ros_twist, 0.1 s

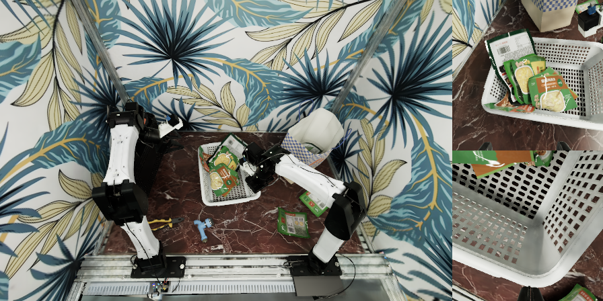R 271 -77 154, 5 11 -99, 58 -81 -6, 0. L 393 231 313, 28 -75 -60, -95 -31 -6, 49. Camera -103 64 880, 62 -2 -78, -1 -100 2

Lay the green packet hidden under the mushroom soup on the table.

right_twist: {linear: {x: 0.003, y: 0.006, z: -0.143}, angular: {x: -0.08, y: 0.01, z: 0.03}}
right_gripper: {position: 0.000}
left_twist: {linear: {x: 0.000, y: 0.000, z: 0.000}, angular: {x: 0.00, y: 0.00, z: 0.00}}
left_gripper: {position: 0.050}
